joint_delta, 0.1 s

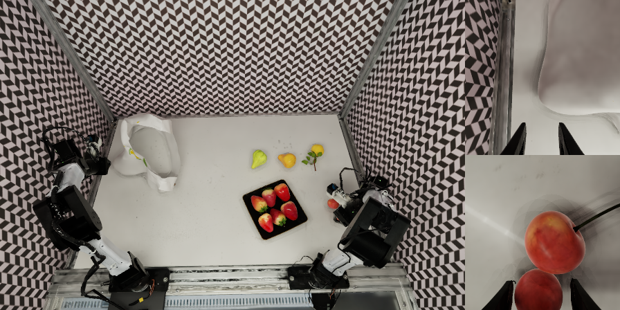R joints -39 90 46 -43 -11 -74, 213 -436 24, 12 11 -99, 57 -82 -2, 54. L joints 31 103 73 -26 19 26, 413 490 116, 61 -2 -79, -2 -100 0, 32. Camera -111 -29 978, 54 1 -84, -1 -100 -2

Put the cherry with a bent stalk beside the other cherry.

R498475515471502499501 L500500500500500500501
